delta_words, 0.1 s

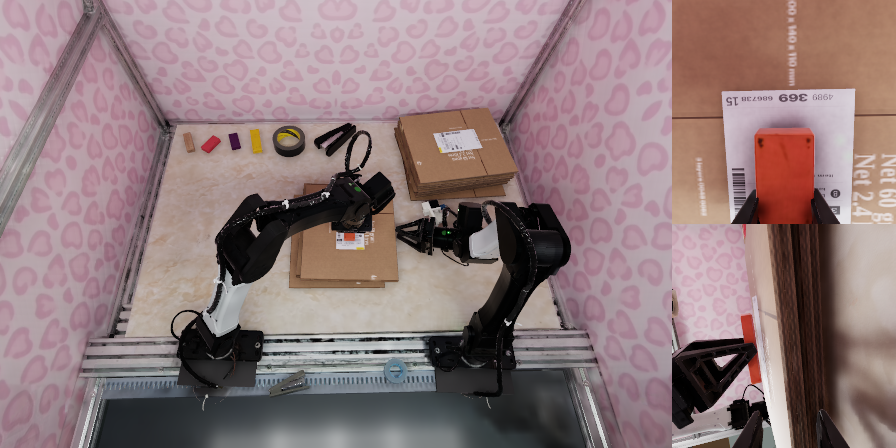R 194 900 460, -93 26 27, 24 97 -10, 32. L 50 881 475, -1 95 31, 100 2 -2, 29. Camera 941, 1 88 48, 100 -1 0

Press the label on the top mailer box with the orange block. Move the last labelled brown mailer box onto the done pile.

R up 3 near 1 ccw 1 tipleft 1 close 1 L left 30 up 23 away 13 tipaway 1 cw 3 tipright 1 close 16
